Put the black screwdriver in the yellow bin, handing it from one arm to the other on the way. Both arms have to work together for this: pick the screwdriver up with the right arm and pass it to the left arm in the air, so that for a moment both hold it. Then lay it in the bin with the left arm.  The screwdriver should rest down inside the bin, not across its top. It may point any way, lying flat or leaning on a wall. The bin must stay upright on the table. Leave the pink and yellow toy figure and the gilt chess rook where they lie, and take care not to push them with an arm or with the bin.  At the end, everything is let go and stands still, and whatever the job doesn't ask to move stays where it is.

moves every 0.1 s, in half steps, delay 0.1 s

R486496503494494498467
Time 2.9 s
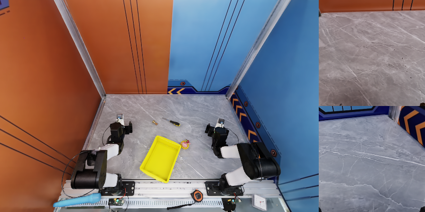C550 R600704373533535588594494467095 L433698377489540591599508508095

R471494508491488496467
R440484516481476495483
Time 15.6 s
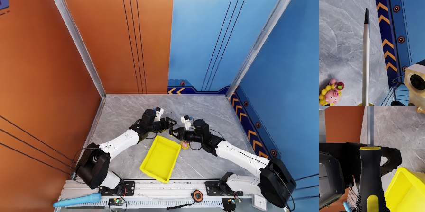C550 R515677344415538536546587518023 L519674357584541535549414483063

L500500500500500500460
L500500500500500500466
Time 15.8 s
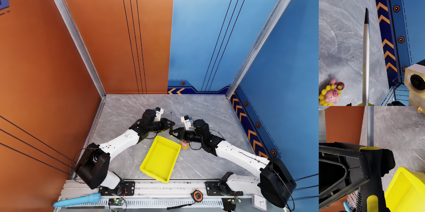C550 R515677344415538536546587518023 L519674357584541535549414483029

L500500500500500500476
L501496496499500497483
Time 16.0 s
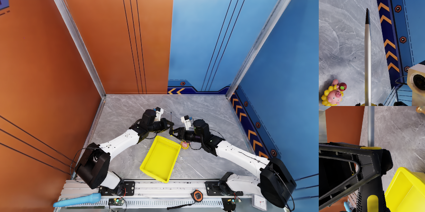C550 R515677344415538536546587517024 L519675357584542536550415482017

L501496496499500497483
L501496496499500497483
L501496496
L501496496
L501496498
L501496498
R498502499501498498540 L501496498
R498502499501498498540 L501496498
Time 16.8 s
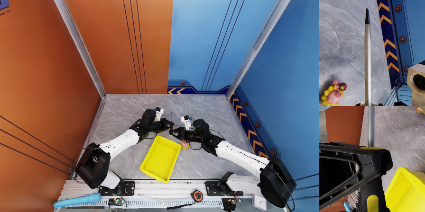C550 R515677344415538536546587517027 L519675357584542536550415483017

R498502499499500497532 L501496498
R500496500
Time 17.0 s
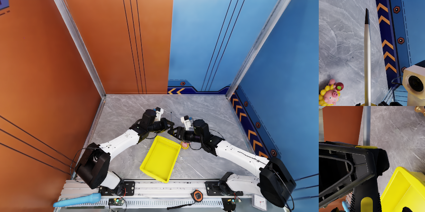C550 R515678344415540535548586518062 L519674357584541536548414485017

R499492502 L496502499
R499490502 L496504499
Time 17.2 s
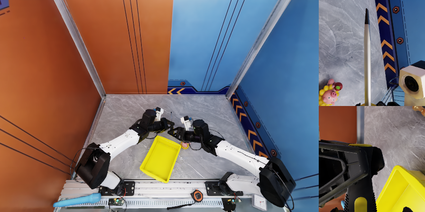C550 R515679343416541535548586517062 L519674357584540536548413485017

R497488503 L496504499
R517480494 L496504499
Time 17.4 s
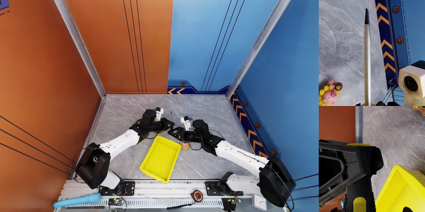C550 R515679343416541535548586517062 L519674357584540536548414484017

R537472486 L496504499
R579460466 L489502483500502511490
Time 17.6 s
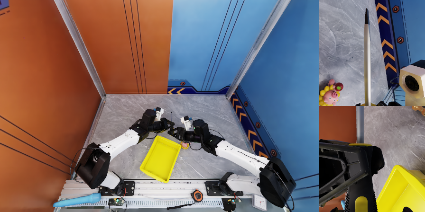C550 R516678343416541535548586517062 L519674357584540536548414483017

R614454449 L482500468500502517490
R613474440 L470500439498504533490
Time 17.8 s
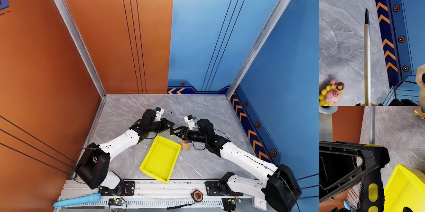C550 R522672342416538538547586518062 L519674356584542535550415482017

R591506436491490496500 L461500419497504548490
R546540447483486494500 L449512399497506565490
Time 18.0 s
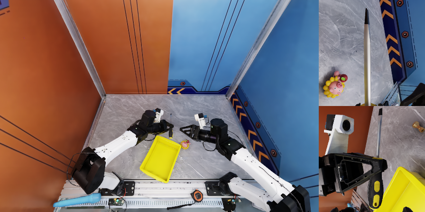C550 R532664340416533543545587522062 L517673351582547533555418480017

R519552462481488493500 L437524390494504577490
R503548471485490494500 L427550389492504587490
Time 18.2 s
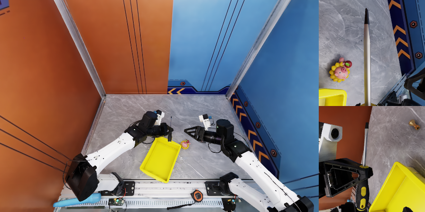C550 R536664338416535541546586521062 L516671343577556532563426477017

R502538479489492496500 L419572394491500595490
R502532484490494498500 L417594410493500598490
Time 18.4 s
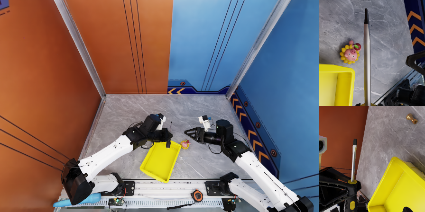C550 R536666336416537539546586520062 L514671333567568529574438474017

R501530485492494499500 L416604423494498600490
R501524487494496500500 L423622449496498599490
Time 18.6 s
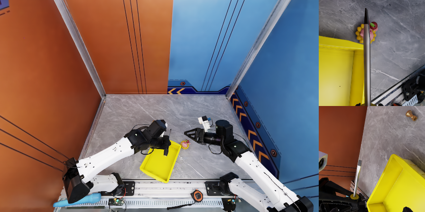C550 R536667335415538537546586519062 L510676325553581526584454471017

R500514494 L431638467498498600490
L440642488500494579490
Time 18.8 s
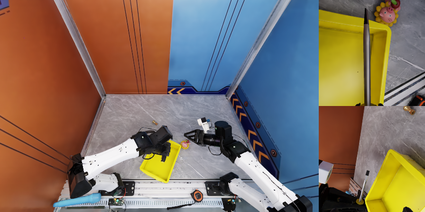C550 R536670334415539535547587518062 L508685319535591523591473469017

L449636500505492555490
L455620506506490534490
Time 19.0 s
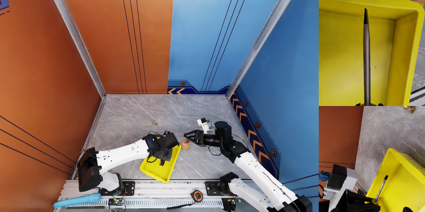C550 R536670334415539535547587517062 L506696318519596522594489467017

L467608509507490522490
L481586510505490515490
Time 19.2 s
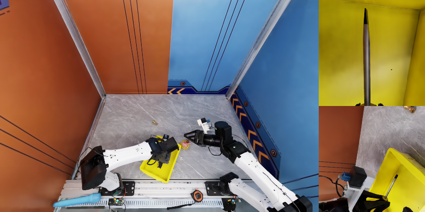C550 R536670334415539535546587518062 L503705317512597522594495467017

L486572510505492510490
L484556509505492510490
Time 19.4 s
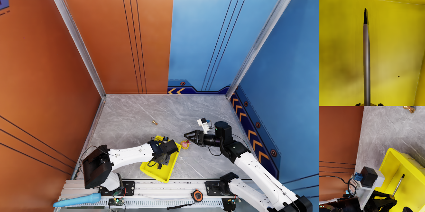C550 R536670334415539535546587517062 L503710318512597523595496468017

L481548505504492512490
L477540504503492514490
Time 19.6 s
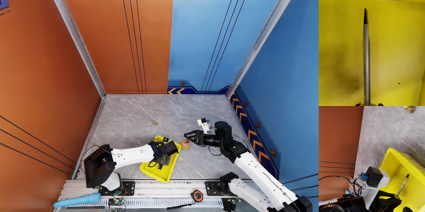C550 R536670334415539535546587517062 L504713318513596524595495468017

L473536503501492515490
L470532499500492517490
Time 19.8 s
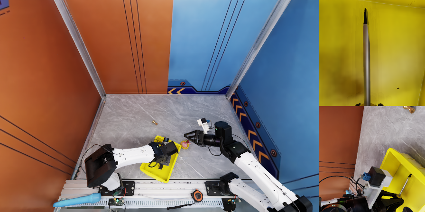C550 R536670334415539535546587518062 L504714319514596524595494468017

L468528499499492519490
L467528498499492519490
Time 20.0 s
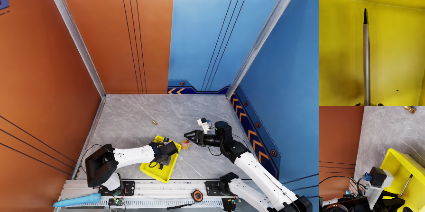C550 R536670334415538535546587518062 L505715319515596525594494468017

L467526498499492519490
L467526498499492519490
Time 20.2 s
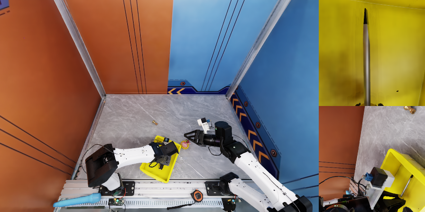C550 R536670334414538535546587518062 L505715319514596525595494468017

L467524496498494516490
L474516496499496515490
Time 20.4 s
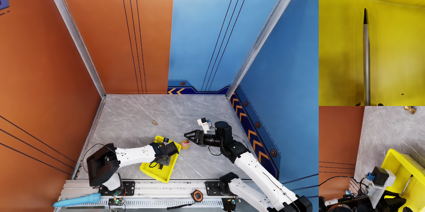C550 R536670334414538535546587518062 L503717319511596525595497470017

L482506495499498508490
L492502499
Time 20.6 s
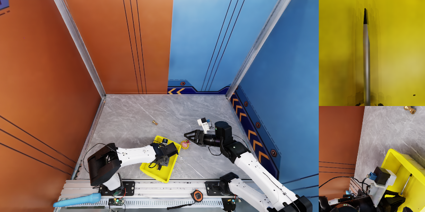C550 R536670334414538535546587518062 L501718319507597525596500471017

hold
hold
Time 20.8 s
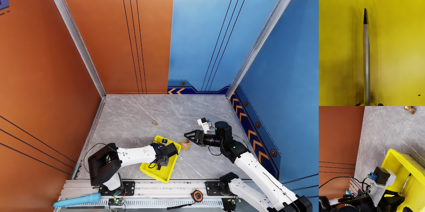C550 R536670334414538535546587518062 L500718319506597525596501471017

hold
L503498499500500500530
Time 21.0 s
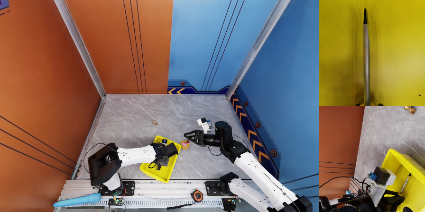C550 R536670334414538535546587518062 L500718319506597525596502471017

L503498499500500500530
L502498501500500500524
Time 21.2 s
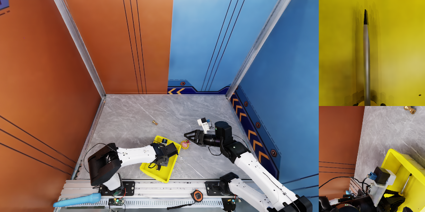C550 R536670334414538535546587518062 L500718319506597525596502471033

hold
hold
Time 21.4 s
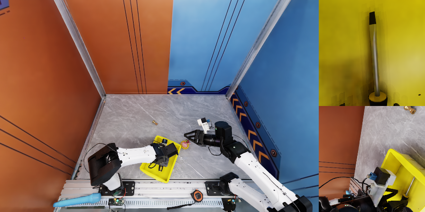C550 R536670334414538535546587518062 L500718319506597525596502471045

hold
L502470501
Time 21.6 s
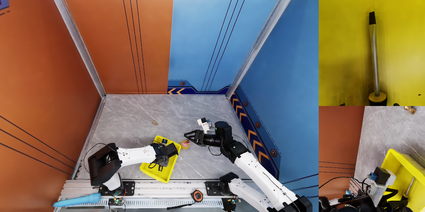C550 R536670334414538535546587518062 L500718319506597525596502471045

L502442501
L503390499
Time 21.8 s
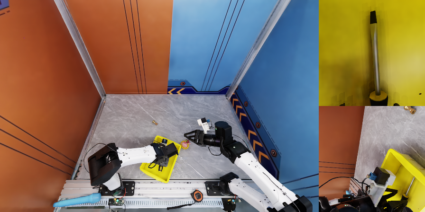C550 R536670334414538535546587518062 L500717318505597524596503471045

L502348494
L495340490
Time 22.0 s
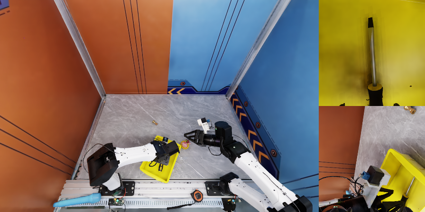C550 R536670334414538535546587518062 L502710319505597525596502471045

L482358480
L469420480495500507500
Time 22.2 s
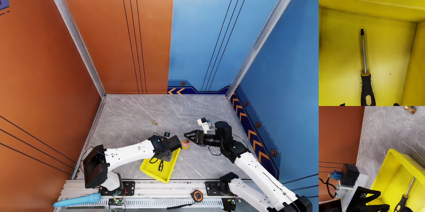C550 R536670334414538535546587518062 L504696320510596527596498471045

L469464482495500509500
L475490486495500507500
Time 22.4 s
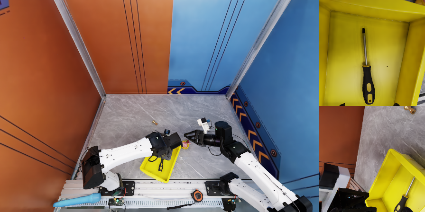C550 R536670334414538535546587518062 L503690319508596526596500471045

L486490492
L495488496
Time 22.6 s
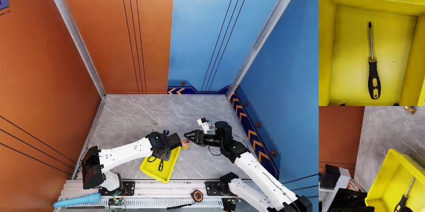C550 R536670334414538535546587518062 L501690318505597524596502471045

L499488497
L501488498
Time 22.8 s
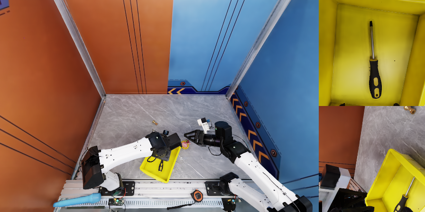C550 R536670334414538535546587518062 L501690317505597524596503471045

L503488499
L503492499
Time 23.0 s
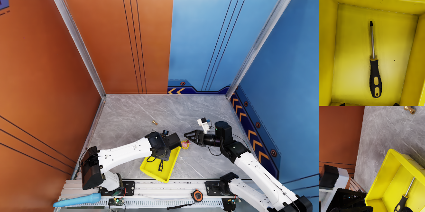C550 R536670334415538535546587518062 L500689317505597524596502471045

L504496500
L502498501
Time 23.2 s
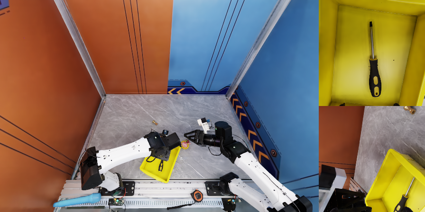C550 R536670334415538535546587518062 L500688317506597525596502471045

hold
hold
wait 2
